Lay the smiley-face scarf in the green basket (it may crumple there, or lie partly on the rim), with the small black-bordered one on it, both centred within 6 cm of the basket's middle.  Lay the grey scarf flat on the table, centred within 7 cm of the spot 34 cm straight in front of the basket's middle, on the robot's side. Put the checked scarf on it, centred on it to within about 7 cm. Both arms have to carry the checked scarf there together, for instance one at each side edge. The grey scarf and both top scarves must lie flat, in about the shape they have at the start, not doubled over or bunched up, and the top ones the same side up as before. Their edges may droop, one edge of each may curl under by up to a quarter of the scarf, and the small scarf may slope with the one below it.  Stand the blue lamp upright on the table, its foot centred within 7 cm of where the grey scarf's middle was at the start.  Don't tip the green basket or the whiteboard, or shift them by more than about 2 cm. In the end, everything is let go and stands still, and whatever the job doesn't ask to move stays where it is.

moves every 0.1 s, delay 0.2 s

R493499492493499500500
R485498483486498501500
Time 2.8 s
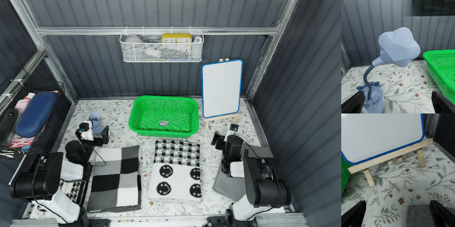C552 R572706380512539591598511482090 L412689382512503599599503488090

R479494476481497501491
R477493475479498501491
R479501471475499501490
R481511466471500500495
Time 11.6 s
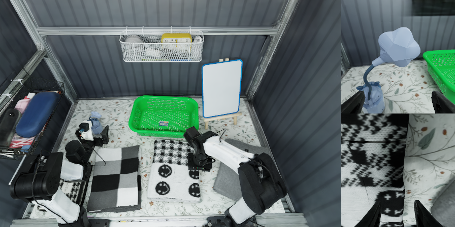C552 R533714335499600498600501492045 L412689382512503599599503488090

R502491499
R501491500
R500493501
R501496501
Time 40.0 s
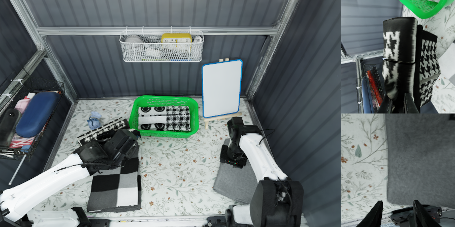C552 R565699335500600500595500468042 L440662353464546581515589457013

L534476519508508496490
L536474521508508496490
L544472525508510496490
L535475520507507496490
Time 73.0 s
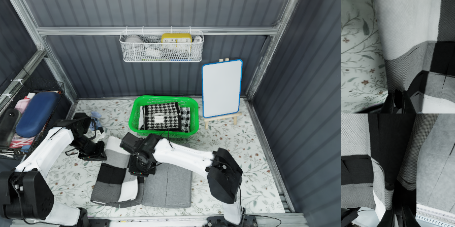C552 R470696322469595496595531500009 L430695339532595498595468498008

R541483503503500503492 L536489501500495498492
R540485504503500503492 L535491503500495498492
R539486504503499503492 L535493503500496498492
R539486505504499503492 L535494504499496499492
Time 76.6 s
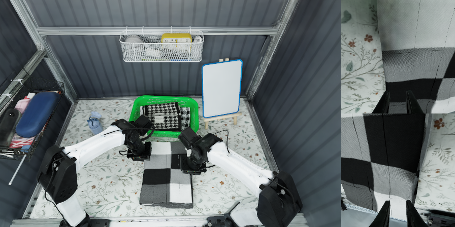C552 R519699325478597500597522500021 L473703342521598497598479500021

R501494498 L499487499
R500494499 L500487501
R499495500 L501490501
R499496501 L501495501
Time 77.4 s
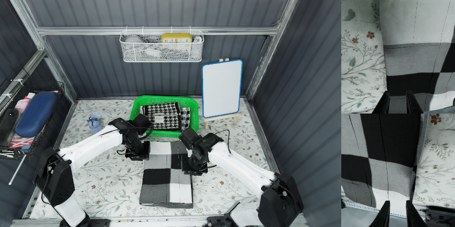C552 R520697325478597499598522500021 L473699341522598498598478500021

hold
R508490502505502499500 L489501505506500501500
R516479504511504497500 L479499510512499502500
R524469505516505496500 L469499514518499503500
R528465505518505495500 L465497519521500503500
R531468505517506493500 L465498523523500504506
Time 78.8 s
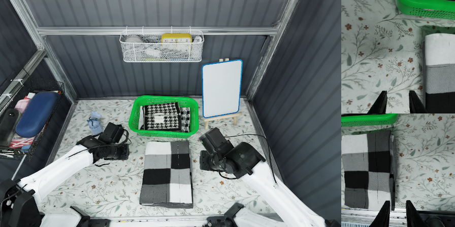C552 R539670327488588545599515497021 L446698349514589543599487495030

R532467510519506491500 L468492528526502505500
R531466510519506491500 L469491528526502505500
R531465511519506491500 L469488529527502505500
R530465511519506491500 L470488528527502505500
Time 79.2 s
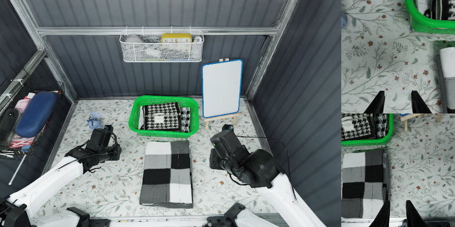C552 R548660328495578562599512494021 L435698354510579560599492495035

R530465511519506491500 L471486528528503505500
R528463512520505491500 L472484528528503504506
R527460513522505492500 L473482528529504504506
R526458514523505493500 L474480527529505504506
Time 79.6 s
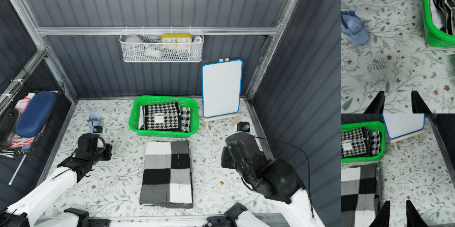C552 R557650329504567574599507489021 L423699359504566575600498497037

R524457514523504493500 L475478526530505505500
R523455514523504493500 L476477526530506505500
R521455515523502493500 L476478526530506505500
R517457515522500494500 L477478523529506505500
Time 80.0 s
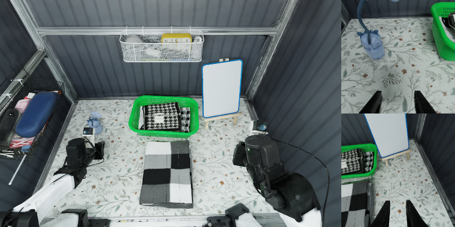C552 R567640330515551585598503481021 L412698364501549587600501498043

R512460515520498494500 L481475520528506506500
R505467515517495494500 L486472517526506506500
R498477515512493495500 L494472513522506506500
R497480514511493496500 L496475509519505505506
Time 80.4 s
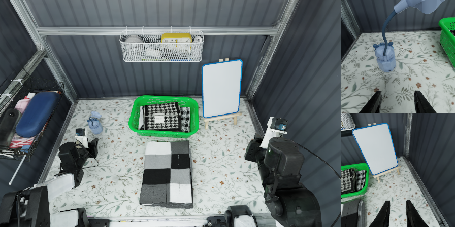C552 R576629330525535590596502473021 L404698370500534594600503499043

R498482513510494497500 L496480506516504505506
R500482512510496497500 L494486505514503504500
R501483511510496497500 L494490503512503504500
R500484510509496497500 L495490502511503504500
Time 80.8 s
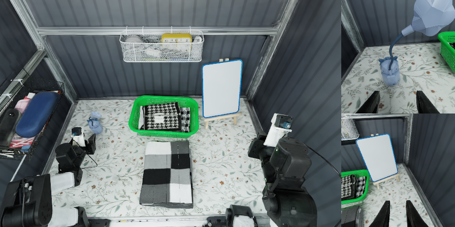C552 R577626331524528593597501474021 L401694373501522598600505498048

R501485510509497497500 L495489501511503504500
R501485510509497497500 L496489501511503504500
R501486509508497497500 L497491501509503504500
R501488509507497498500 L499492500508503504500
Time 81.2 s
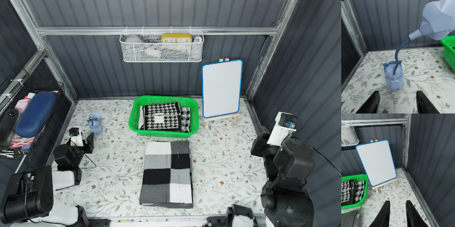C552 R578623332524523594597501475021 L398693374501516599600506498048

R499490508506497498500 L501492499506503504500
R498492508505497498500 L502494498505502503500
R498493508504497498500 L502495498504502503500
R499494507504498498500 L501495498504502503500
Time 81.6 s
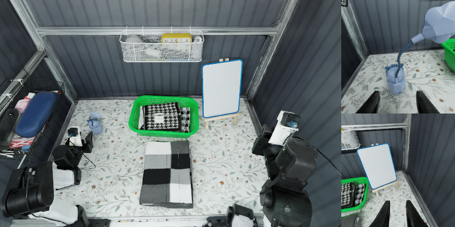C552 R579621332524521595597502475021 L398693374501513599600507498048

R499494507504498498500 L501496498504502503500
R500495507503498498500 L501497498503502502500
R500495505503499498500 L501499498
R500496503 L501498499
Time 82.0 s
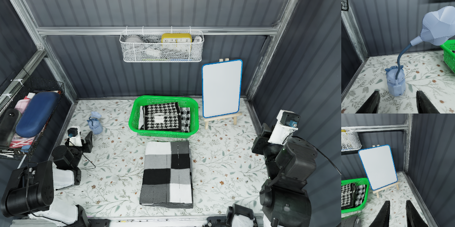C552 R578621333523520595597501476021 L398692374502511599600508497048

R501499502
hold
L500502500
L500502500
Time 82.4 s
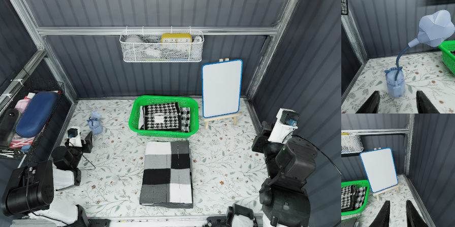C552 R578620334522516596598500478021 L398691374504509600599509496048

L500502500
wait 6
L499503511
L499504521
L498502532500500500500
L499494537503501501500
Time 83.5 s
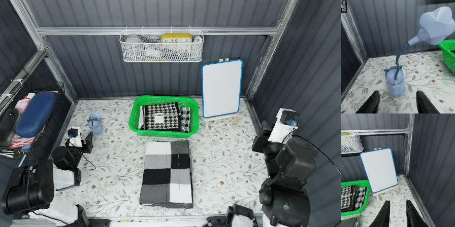C552 R578620334522516596597500478021 L398694375504512599600508495048

L499491526504500501500
L499494523
L499494521
L499492524503499501500
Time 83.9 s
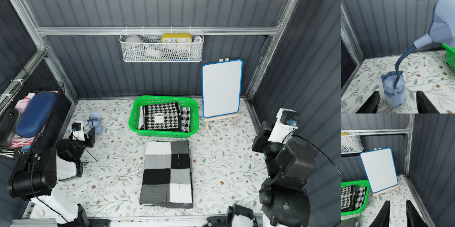C552 R578620334522516596597500478021 L398695384505512599599509494048

L499492518503499501500
L499494515
L500496514
L500495515
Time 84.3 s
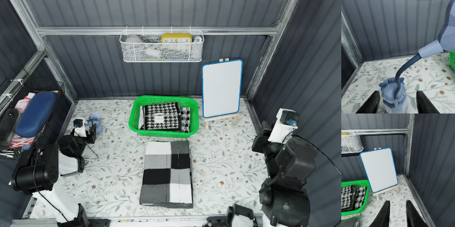C552 R578620334522517596597500478021 L398695389505511599599509494048

L500495515
L499497514
L499498514
L500498512
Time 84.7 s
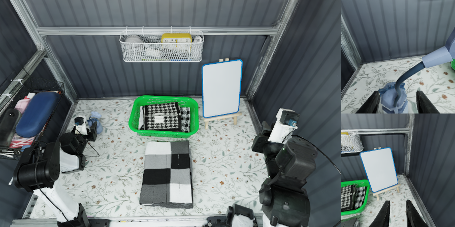C552 R578620334522517596597500478021 L398694392505510599599510494048

L500497509
L500497507
L500497506500499500460
L500497506501499500460
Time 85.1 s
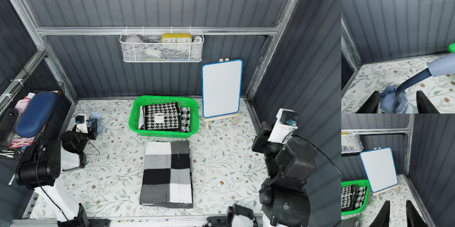C552 R578620334522517596597500478021 L398695394505510599599510494048

L500497505501500500470
L499497505501500500491
L498496504
L499496503
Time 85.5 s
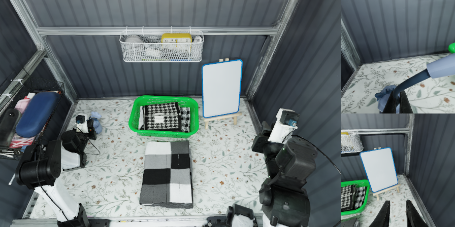C552 R578620334522517596597500478021 L399695395505510599599510494001

L499497502
L499497501
L499497501
L500497500
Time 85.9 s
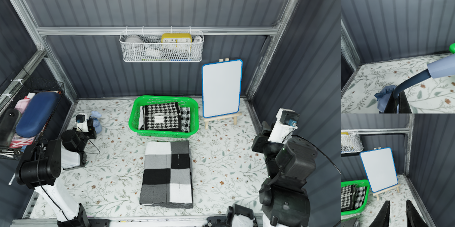C552 R578620334522517596597500478021 L398695395505511599599510494001

L500497500
L500497500
L500497500
L500497500
L500497500
L500497500
L500497500
L500497500
L500497500
L500497500
L500497500
L500497500
L500497500
L500497500
L500498500
L500498500
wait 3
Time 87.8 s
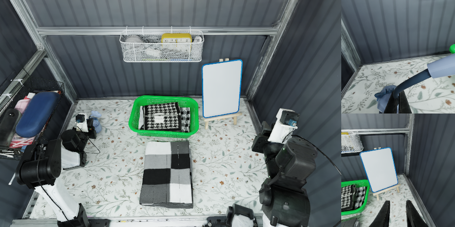C552 R578620334522517596597500478021 L398694395505510599599510494001

hold
L502486499500495500499
L504473498500491500499
L507455496500488500499
L508443495500486499499
L509438494499490499499
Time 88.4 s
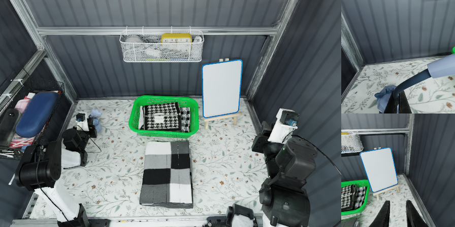C552 R578620334522517596597500478021 L400688395500509600599511499001

L509439494496494498499
L515451491493499498499
L523462489491503498499
L529479488490506499499
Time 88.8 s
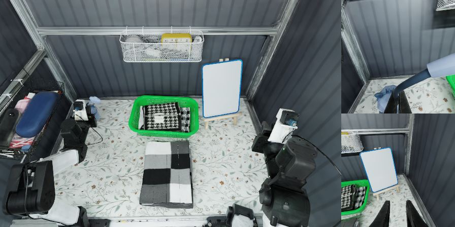C552 R578620334522517596597500478021 L404666395494502600599511506001

L529491489490507499499
L528496488491506499499
L529494488493506499499
L534489486496508500499
